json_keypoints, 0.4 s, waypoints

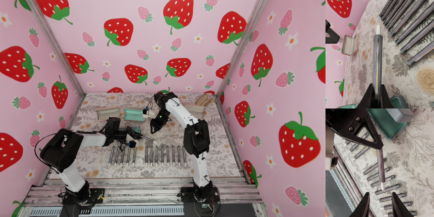R 308 -56 152, -24 40 -88, 75 -50 -43, 34. L 313 35 78, 19 -88 -43, -56 26 -78, 13. Camera -148 -78 893, 65 -3 -76, -2 -100 3
{"right": {"points": [336.3, -104.7, 257.9, 287.8, -42.8, 163.3, 328.4, -69.8, 140.2]}, "left": {"points": [290.5, 140.4, 129.4, 304.1, 39.0, 64.8, 322.5, 30.4, 90.4]}}

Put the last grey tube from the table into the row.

{"right": {"points": [344.1, -96.6, 249.5, 284.7, -35.1, 161.1, 325.3, -58.8, 134.0]}, "left": {"points": [294.0, 144.4, 150.8, 310.0, 37.1, 98.6, 319.0, 31.9, 115.7]}}
